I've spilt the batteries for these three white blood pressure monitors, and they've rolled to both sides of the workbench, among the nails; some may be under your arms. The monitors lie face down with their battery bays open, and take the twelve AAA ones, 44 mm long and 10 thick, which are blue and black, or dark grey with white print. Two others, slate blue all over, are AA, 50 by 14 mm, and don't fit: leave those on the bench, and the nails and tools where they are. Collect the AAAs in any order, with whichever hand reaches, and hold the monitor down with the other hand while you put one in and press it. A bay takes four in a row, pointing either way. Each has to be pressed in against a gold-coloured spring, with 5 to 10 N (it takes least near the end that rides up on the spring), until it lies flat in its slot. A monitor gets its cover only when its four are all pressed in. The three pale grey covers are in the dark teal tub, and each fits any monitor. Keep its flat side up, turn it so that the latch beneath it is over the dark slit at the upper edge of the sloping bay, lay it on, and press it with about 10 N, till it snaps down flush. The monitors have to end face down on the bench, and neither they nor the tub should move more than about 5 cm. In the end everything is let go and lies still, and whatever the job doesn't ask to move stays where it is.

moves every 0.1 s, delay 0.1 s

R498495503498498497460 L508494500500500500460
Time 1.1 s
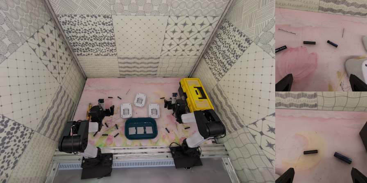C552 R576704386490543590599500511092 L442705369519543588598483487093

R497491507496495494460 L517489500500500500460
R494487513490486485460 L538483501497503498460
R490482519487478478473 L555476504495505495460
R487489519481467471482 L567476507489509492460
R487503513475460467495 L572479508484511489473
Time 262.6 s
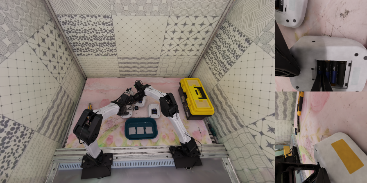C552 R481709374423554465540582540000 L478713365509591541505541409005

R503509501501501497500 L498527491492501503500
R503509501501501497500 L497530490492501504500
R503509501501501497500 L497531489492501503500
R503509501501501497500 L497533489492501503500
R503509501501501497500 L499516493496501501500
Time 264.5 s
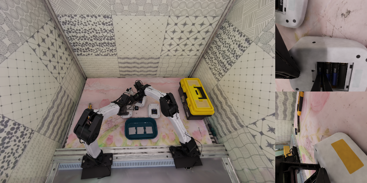C552 R481709374423554465540582540000 L478713365509590542505541409005

R501496501501501497500 L500495495
R500482502501501497500 L500487493
R501471501501501497500 L500480488
R503461500 L499472488
R521448491503499499500 L506460479504499501500
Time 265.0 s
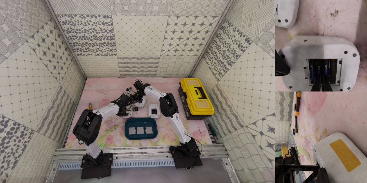C552 R481708375426558467544580541000 L478712361510593536504536407005

R538436482504497501500 L511453470504498501500
R559428473515491500500 L521454457494495503540
R571420471527485500500 L525459450483491506540
R576428469537475499500 L527475448477488508540
R578443467542468496500 L525491443474487510522
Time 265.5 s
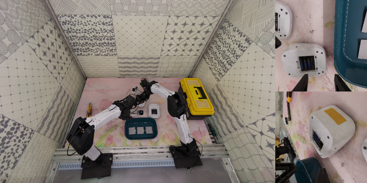C552 R501699369435570469550569552000 L489697345512595527501527404048

R580466464542462491540 L511521446479489510514
R583481463541459486540 L503537456488491508500
R583487466538456485540 L498536474497492505500
R582489469536456484527 L501531489502494502500
R581488471531459486519 L508518506506495499500
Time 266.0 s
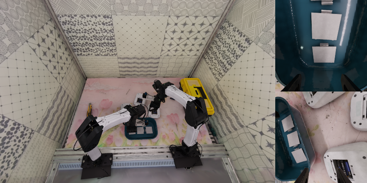C552 R534695357462591482526529592053 L493707323500600502506502400065

R580489471526462487506 L509512513506496499500
R569487476519473493500 L508510513505498501500
R559486479513482498500 L505509511504498502500
R541486482508488502500 L503506510504499502500
R528486483505491504500 L503502510505499502500
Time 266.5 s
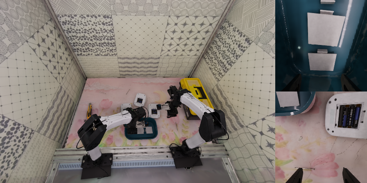C552 R565697348483598494497505600065 L494712323500600502510502400065

R510486485503493506500 L503501510505499501500
R500485487503495506500 L503500510505499501500
R494485489503497506500 L502500510505500501500
R493484489502498506500 L502500510505500502500
R493484489502499506500 L502500510504500502500
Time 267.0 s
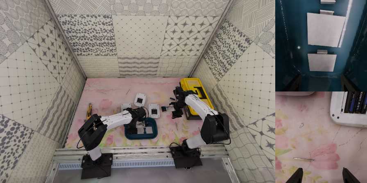C552 R571697347485599495491504600065 L494712323500600502510502401065

R493484489502499506500 L502499509504500501500
R493486491502500506500 L503497508503500500500
R493490493501500506500 L503495506503500499500
R495495495500500504500 L503496504
R497499498 L501498501
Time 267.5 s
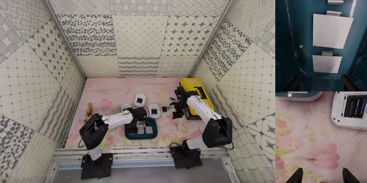C552 R570693345481598497490501599065 L494713325498600505510505401065

hold
hold
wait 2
L499506497497501502500
L498513495495501504500
L497514494495502504500
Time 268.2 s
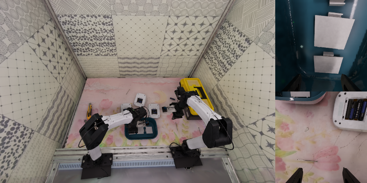C552 R569693344479598496490502599065 L495713325498600505510505401065

L495517492494502505500
L494516492494501505500
L494517492494501505500
L494516492494501505500
L494514492494501504500
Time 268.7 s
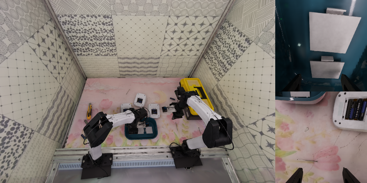C552 R569693344479598496490502599065 L494717324493600501509502400065

L495513493495501504500
L494513492494501504500
L494513492495501504500
L495510493495501503500
L496507494496501502500
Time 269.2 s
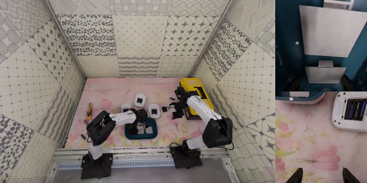C552 R569693344479598497490501599065 L493721324490599499509500400065

L496506494496501502500
L497506494496501501500
L497506494496501501500
L497506494496501501500
L496505495497501502500
L496504496
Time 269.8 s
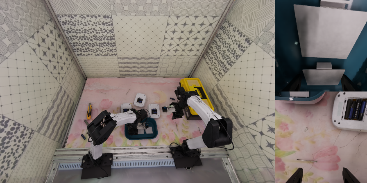C552 R569693344479598497490501599065 L493721323490599497509498400065

L497504496
L497503496
L497503496
L497503496
L497503496
L497503497
L497503497
L497503496
L497503496
L497503497499500501479
L497502497499500500479
L497502496498500500487
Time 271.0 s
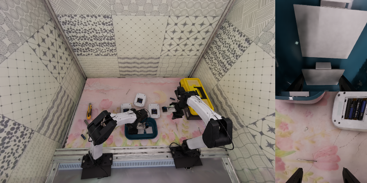C552 R570693345479598497490501599065 L493721323489599497508498400055

L498502496498500500491
L498502495498500500492
L498502495498500500492
L498502496
L498502496
L498502496
L498502495
L498502495
L498502495
L498502496
L498502496
L498502495
L498494495
L498487495
L498470497
L498453498
L502435510503493499490
L507422521509486497490
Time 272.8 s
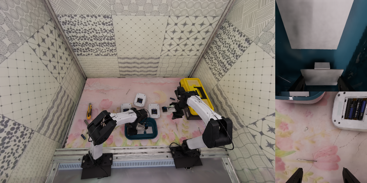C552 R570693345479598497490501599065 L492717320486599491508492401053

L502424529513470496490
L493431533515456497490
L481446540516443497490
L476456547518434496490
L474466553520429494490
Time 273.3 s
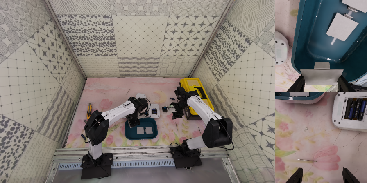C552 R570693345479598497490501599065 L492698330491599495546499411053

L474471558522427492490
L478481559523430491490
L483489561524433490490
L489502556522445490490
L492514549519455492490
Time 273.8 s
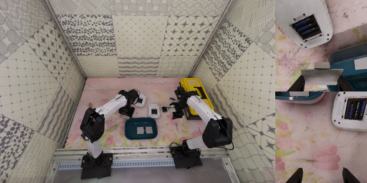C552 R570693345479598497490501599065 L482698346496600503597505475053

L496521540515471495490
L500521536514482497490
L502513532513490498490
L501504530513493498490
L500497528512495499490
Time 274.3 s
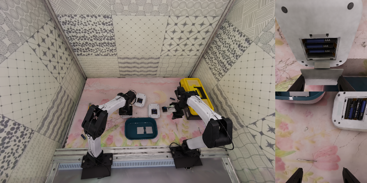C552 R570693345479598497490501599065 L481710352498600506600502502053

L499495526512495499490
L498493522510496500490
L498491520510496501490
L497489519509496501490
L497488518509496501490
